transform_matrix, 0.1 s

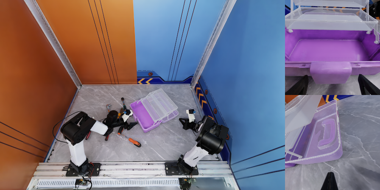R 323 -363 50, 70 57 -43, 42 -81 -40, 0. L 326 3 58, 40 -85 -35, -90 -44 4, 84. Camera -131 -65 883, 65 0 -76, -1 -100 0
right matrix: 0.578 0.415 0.702 0.323 -0.107 -0.815 0.570 -0.363 0.809 -0.405 -0.427 0.050; gripper: 0.000
left matrix: 0.191 -0.896 0.401 0.326 -0.298 -0.442 -0.846 0.003 0.935 0.042 -0.351 0.058; gripper: 0.084

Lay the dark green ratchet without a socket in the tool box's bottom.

right matrix: 0.578 0.416 0.702 0.323 -0.106 -0.815 0.570 -0.363 0.809 -0.404 -0.426 0.050
left matrix: 0.167 -0.891 0.421 0.328 -0.297 -0.453 -0.841 0.006 0.940 0.015 -0.341 0.064
